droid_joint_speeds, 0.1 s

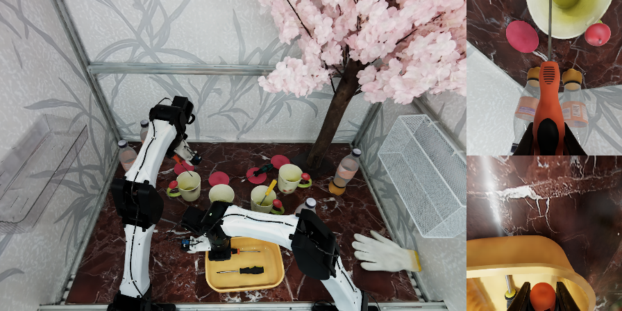R joints 66 126 103 -68 4 -27, 182 74 57, 6 -4 -100, 100 5 6, 25. L joints -12 127 140 -86 -23 108, 478 273 221, 33 33 -89, -87 46 -15, 25. Camera -142 51 886, 67 -1 -74, 1 -100 2

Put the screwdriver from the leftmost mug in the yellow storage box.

[0.02, 0.04, -0.05, 0.08, 0.02, 0.05, 1.00, 0.00, 0.01, 0.02, -0.01, 0.00, 0.00, 1.00]
